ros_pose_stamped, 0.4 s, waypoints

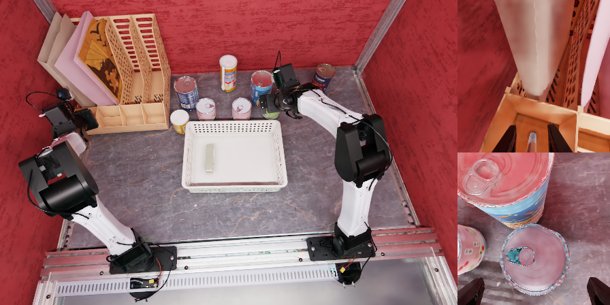R 502 -160 88, 55 5 -83, 10 -99 1, 91. L 487 534 106, 81 25 -53, 30 -95 1, 29. Camera -81 43 853, 46 -2 -89, -6 -100 -1
right_pose: {position: {x: 0.5024, y: -0.1597, z: 0.0883}, orientation: {x: -0.956, y: -0.050, z: -0.287, w: 0.011}}
right_gripper: {position: 0.0910}
left_pose: {position: {x: 0.4866, y: 0.5345, z: 0.1059}, orientation: {x: -0.863, y: -0.134, z: -0.482, w: 0.070}}
left_gripper: {position: 0.0291}

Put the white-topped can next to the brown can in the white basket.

right_pose: {position: {x: 0.5091, y: -0.1586, z: 0.0752}, orientation: {x: -0.956, y: -0.050, z: -0.287, w: 0.011}}
right_gripper: {position: 0.0914}
left_pose: {position: {x: 0.4622, y: 0.5319, z: 0.1541}, orientation: {x: -0.863, y: -0.135, z: -0.482, w: 0.071}}
left_gripper: {position: 0.0296}
